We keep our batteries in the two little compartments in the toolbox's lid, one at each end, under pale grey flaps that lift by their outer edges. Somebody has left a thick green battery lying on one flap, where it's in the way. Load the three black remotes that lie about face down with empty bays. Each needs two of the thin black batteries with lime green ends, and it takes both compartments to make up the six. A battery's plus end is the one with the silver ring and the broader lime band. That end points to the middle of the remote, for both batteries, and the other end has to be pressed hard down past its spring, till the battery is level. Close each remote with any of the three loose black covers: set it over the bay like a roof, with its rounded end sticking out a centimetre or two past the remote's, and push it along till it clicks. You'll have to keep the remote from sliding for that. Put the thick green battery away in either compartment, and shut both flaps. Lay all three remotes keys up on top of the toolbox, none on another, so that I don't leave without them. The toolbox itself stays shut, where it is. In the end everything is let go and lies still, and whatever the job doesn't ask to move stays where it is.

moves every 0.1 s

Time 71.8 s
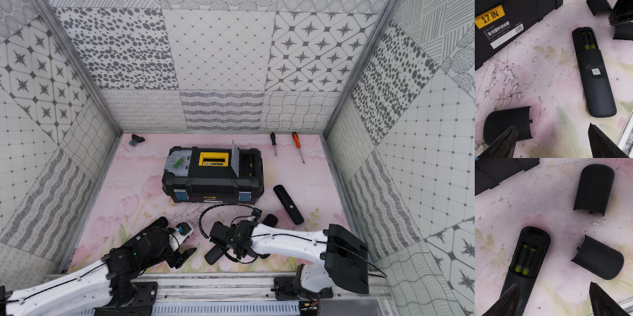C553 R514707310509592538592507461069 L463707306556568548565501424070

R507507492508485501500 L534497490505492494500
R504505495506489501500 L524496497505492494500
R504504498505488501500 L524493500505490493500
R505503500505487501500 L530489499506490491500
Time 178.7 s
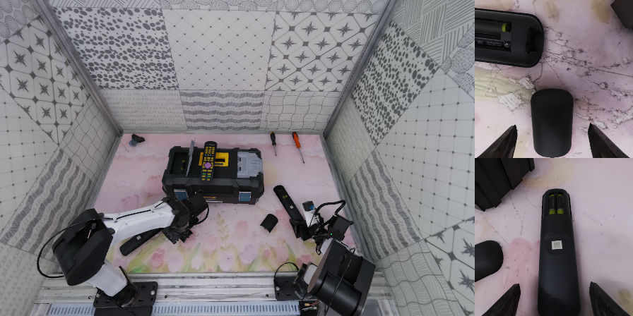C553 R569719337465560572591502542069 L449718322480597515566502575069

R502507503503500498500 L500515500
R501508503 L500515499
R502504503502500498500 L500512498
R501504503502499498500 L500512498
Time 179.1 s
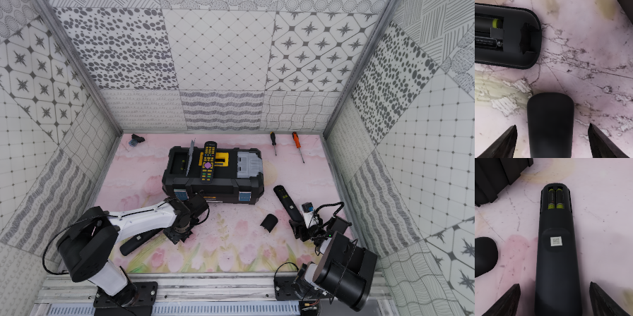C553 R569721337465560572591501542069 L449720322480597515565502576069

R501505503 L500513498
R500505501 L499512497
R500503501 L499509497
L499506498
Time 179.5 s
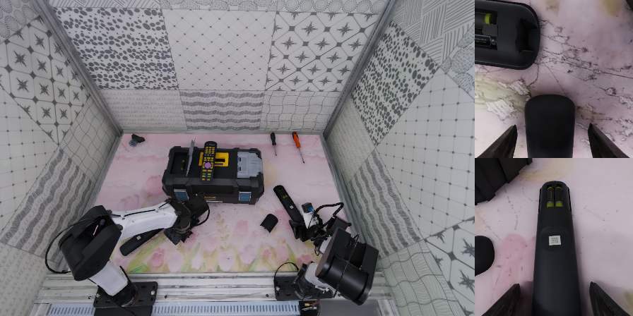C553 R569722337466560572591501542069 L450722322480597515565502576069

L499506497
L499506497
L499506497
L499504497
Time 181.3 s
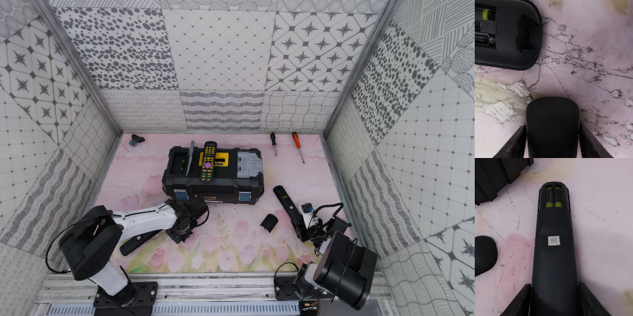C553 R569720336466560573591500543046 L449724322480597515565501576050

R503470503
R505469492498497499490
R506469478495493499490
R505471471493490500490
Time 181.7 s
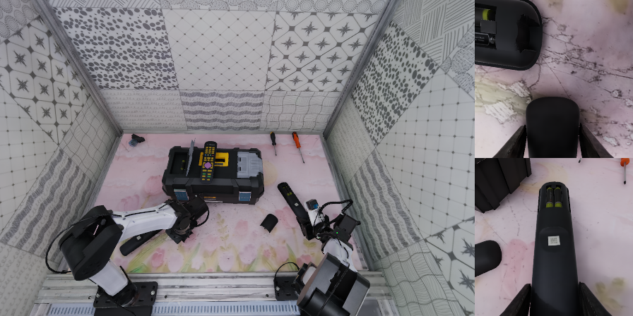C553 R573711335469562572590495543046 L449724322480597515565501576050

R496471466492485501490
R486471461491481503490
R483467459491479503490
R481473469495483505490
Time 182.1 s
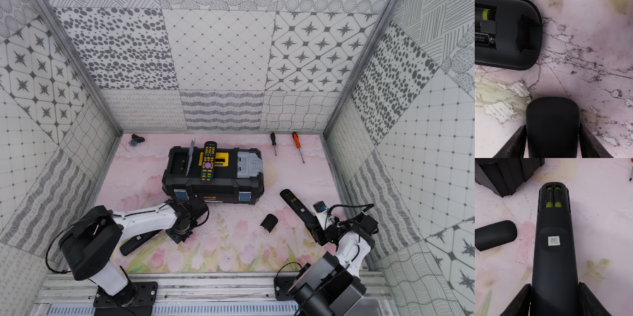C553 R576703326464570562584496554046 L449724322480597515565501576050

R477472469495483505490
R474470466493482505490
R479466467492483503490
R470467470492482502490
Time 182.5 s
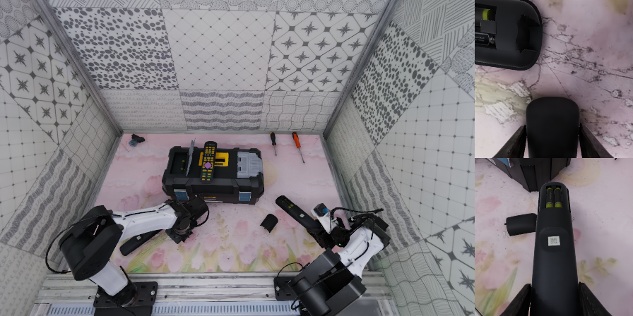C553 R573695319456573552574498567046 L449724322480597515565501576050

R458472470491482504490
R452473471491482504490
R449479479493486504490
R448486487495491505490
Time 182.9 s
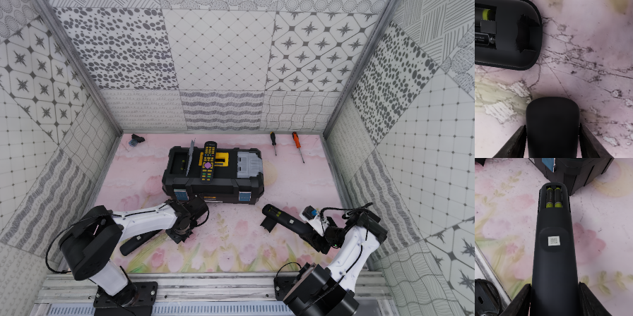C553 R561689313449577539559499581046 L449724322480597515565501576050

R447492493496495506490
R461496495495501507490
R465500499496505508490 L500495499
R465503502497507507490 L501489499
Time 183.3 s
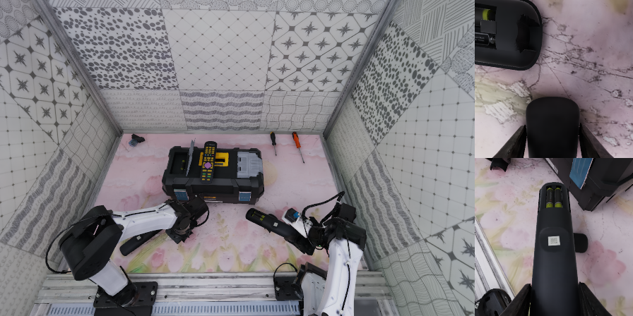C553 R547689311445576533551500586046 L449724322480597515565501576050

R457506502499504507490 L501484499500501500490
R470502504499507505490 L501483499
R474502507500510505490 L503479501
R473506508500511505490 L503477502
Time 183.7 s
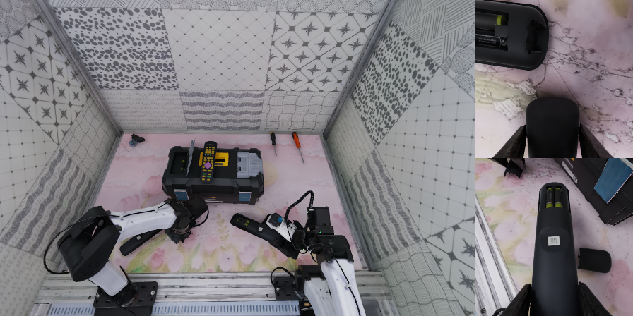C553 R534693308440575530547502588046 L448722321479597514565503576050

R465509504503508505490 L504475502
R475503507503510505490 L503478501
R476501512505513505490 L503478500
R473500513507514506490 L502478500
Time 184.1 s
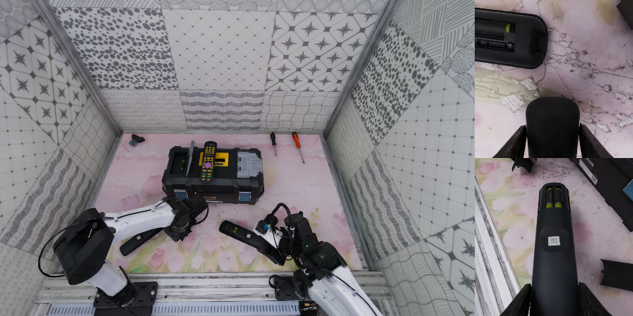C553 R524699304439574527545504589046 L449718321479597514565503576050

R464504507508511507490 L502475500
R473498511508512508490 L503478501
R472495515508514509490 L500478500501500499490
R467494515509514510490 L498478499501499499490
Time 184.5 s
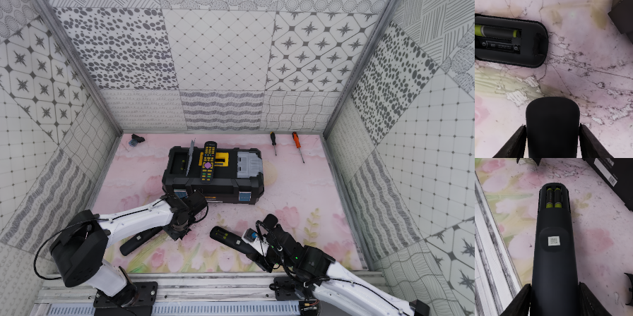C553 R515704300439573529545502589046 L448714321479597514565503576050

R458498508509510510490 L496476498501498499490
R465494510508510511490 L497478499501498498490
R463489514509512514490 L494481498501496499490
R458486512510511516490 L492483496501495499490
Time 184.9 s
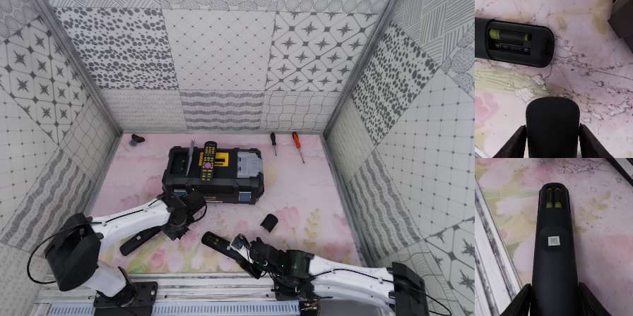C553 R506711297440574531546500589046 L447710320479597513563503577050

R451489506510508516490 L490483495502494499490
R459487507508508515490 L491485497502495499490
R458488511507508516490 L488489495502494499490
R454486512507508518490 L486493493501494500490
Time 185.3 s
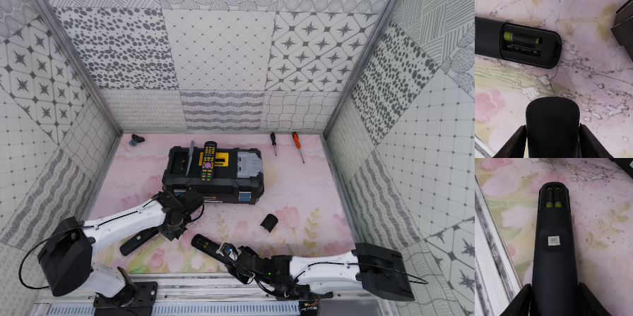C553 R497716295439571535547497588046 L445708319479597514559501580050

R449493509507506517490 L484495491501493501490
R454487508507505516490 L487494493501494501490
R457484511505505516490 L490498494501495501490
R461484514504505515490 L493501494501497501490
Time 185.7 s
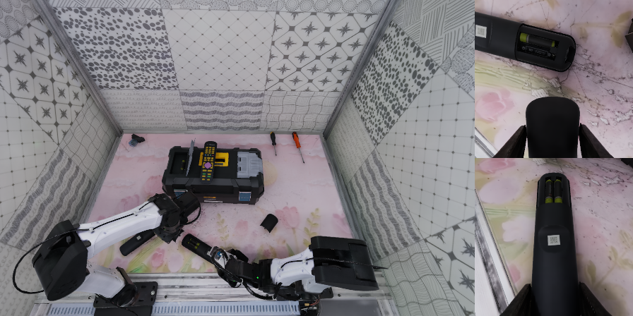C553 R488722294437568537547495588046 L443709317478597512555502583050

R463487516504505514490 L494503494501497500490
R467487516504505512490 L497502497502498500490
R475488514504504510490 L500499500503498499490
R482490513503504508490 L502500501503499498490
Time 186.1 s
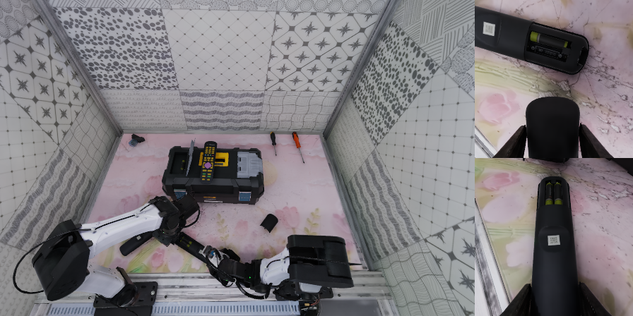C553 R481722296433564539549498587046 L441711315476597510553504585050

R487492512503504507490 L503503500503499499490
R489494511502504505490 L503504499
R490496511502503504490 L504505500
R492497511502503503490 L504504501
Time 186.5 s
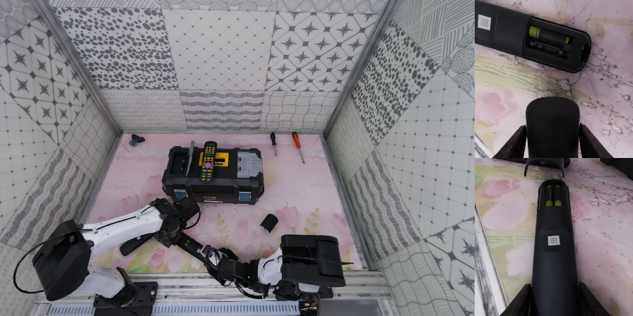C553 R479722297432561540549499587046 L442713315477597511552502585050

R493499510502503503490 L503503501
R494501510502503502490 L502501501
R495501509502502501490
R497501508
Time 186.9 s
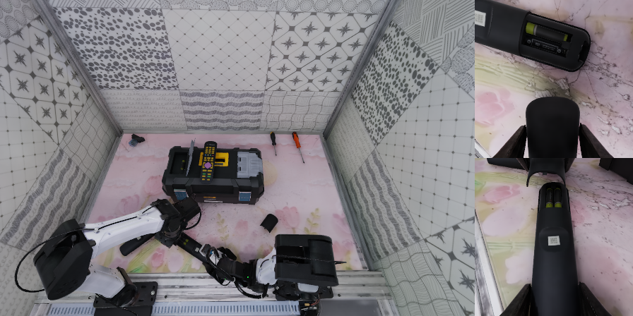C553 R477722297430559540550500587046 L442713315477597512552502586050

R498501507
R499501507
R499501507
R499501507
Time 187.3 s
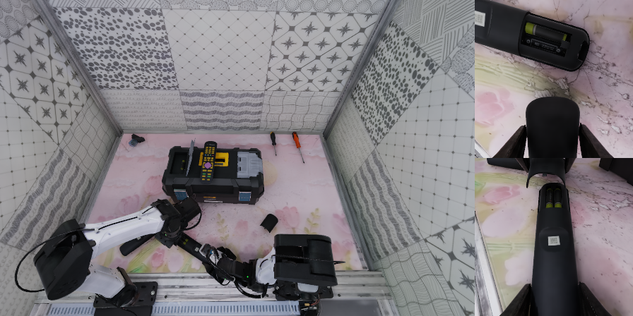C553 R477722298430559541550500587046 L443713315477597512552501585050

R499501506
R501501504
R502501503
R502501502
R502501502
R502501502
R502501502
R502501502
R502501501
R502501501
R502501501
hold
R502501501
hold
L502503507500499499490
L505507515500498498490
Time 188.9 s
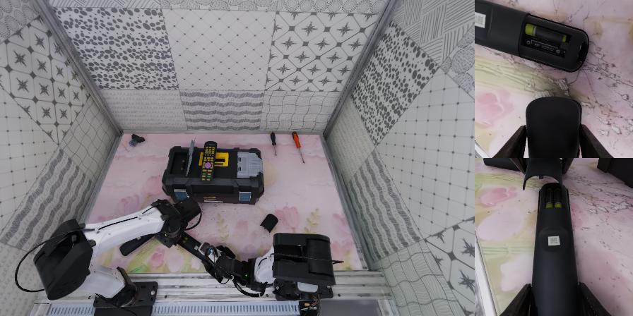C553 R476722299430559542551499586046 L442714315476596512552502585050

L505511515
L507511514
L508508511501500496490
L507509508501501497490
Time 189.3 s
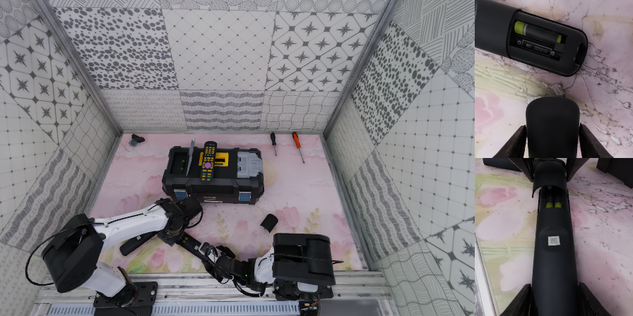C553 R476722299431559542551499586046 L443717317476596512550502586050

L505511506
L504513504
L503513503
L503512503
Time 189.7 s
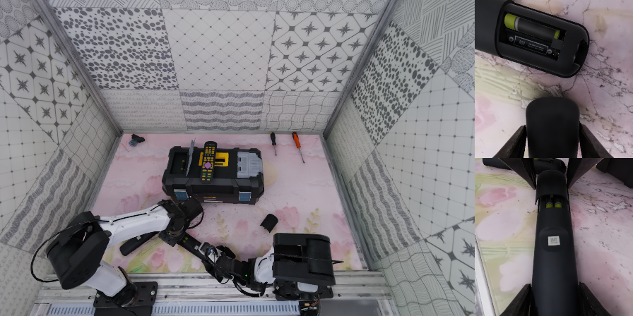C553 R476722299431559542551499586046 L443720318476596512550501586050

L503509502
L503506501
L502504500
L501503499
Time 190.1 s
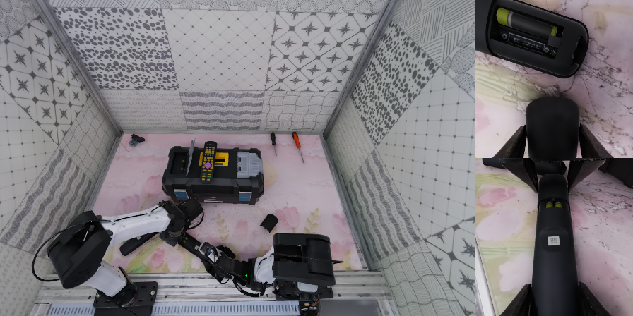C553 R476722299431559542551499586046 L444721318477596513550500586050

L500503498
L499504497498501499490
R501500500 L504504494497501498490
R500500500 L509503491497501498490
